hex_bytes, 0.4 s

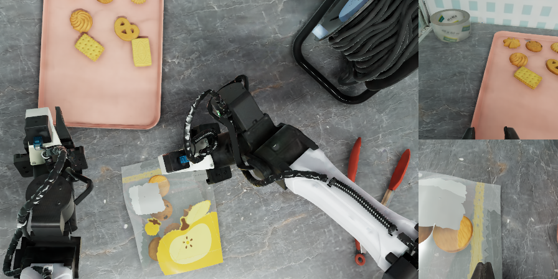R 111 820 23, -68 71 -19, -25 2 97, 2. L -107 768 95, -13 36 92, 99 0 15, 24. Camera 854, 20 98 8, 98 -20 0

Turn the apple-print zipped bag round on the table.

714725701576801A6CFFF800800800800800800C14
